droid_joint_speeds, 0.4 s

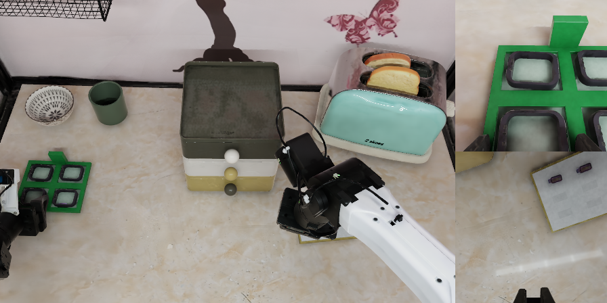R joints 29 97 81 -62 4 43, 313 -145 135, 20 4 -98, -25 -96 -9, 13. L joints 25 109 36 36 22 14, 408 424 21, 83 -3 -55, -2 -100 1, 62. Camera 5 0 867, 54 -1 -84, 1 -100 2

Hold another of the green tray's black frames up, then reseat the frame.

[0.08, 0.21, 0.31, -0.32, -0.16, 0.25, 1.00, 0.00, 0.01, 0.00, 0.01, 0.00, 0.00, 0.34]
